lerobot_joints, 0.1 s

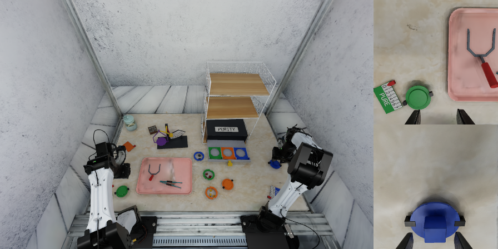R joints -29 112 81 -58 0 -13, 316 -482 43, 1 0 -100, -29 -96 0, 43. L joints 22 59 56 -69 7 21, 197 364 157, 32 -1 -95, 0 -100 1, 36. Camera -135 56 890, 66 0 -75, -1 -100 0
{"right_j1.pos": -28.8, "right_j2.pos": 111.8, "right_j3.pos": 80.7, "right_j4.pos": -58.3, "right_j5.pos": 0.1, "right_j6.pos": -12.6, "right_grip.pos": 47, "left_j1.pos": 21.9, "left_j2.pos": 59.0, "left_j3.pos": 55.7, "left_j4.pos": -69.3, "left_j5.pos": 7.1, "left_j6.pos": 20.6, "left_grip.pos": 39}

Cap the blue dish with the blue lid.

{"right_j1.pos": -28.9, "right_j2.pos": 113.5, "right_j3.pos": 78.8, "right_j4.pos": -55.8, "right_j5.pos": 0.1, "right_j6.pos": -12.4, "right_grip.pos": 45, "left_j1.pos": 21.9, "left_j2.pos": 59.0, "left_j3.pos": 55.7, "left_j4.pos": -69.3, "left_j5.pos": 7.1, "left_j6.pos": 20.6, "left_grip.pos": 39}
